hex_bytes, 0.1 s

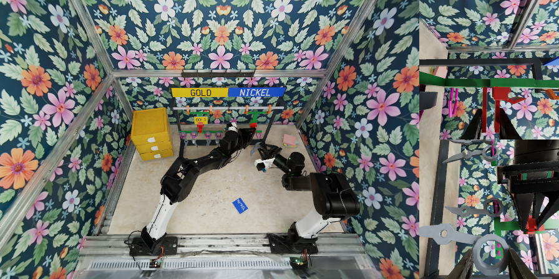R 269 706 528, -64 2 77, 4 -100 6, 40. L 225 643 585, 76 -2 65, 0 -100 -3, 16. Camera 886, 0 77 63, 100 0 0

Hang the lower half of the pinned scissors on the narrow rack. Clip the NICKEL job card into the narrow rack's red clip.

7E77F781B8047FF809AE8800800800800800800FB0
